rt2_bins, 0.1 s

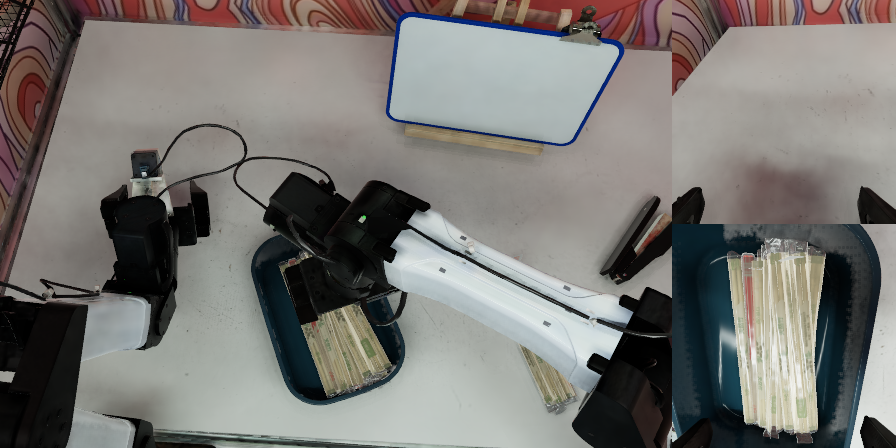R 223 56 120, 9 8 -99, 41 -91 -3, 90. L 370 331 74, 87 24 -42, 21 -97 -11, 91. Camera -14 58 838, 42 2 -91, 7 -100 1

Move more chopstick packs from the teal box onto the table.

0 128 130 128 128 128 128 0 128 128 128 128 128 128 0
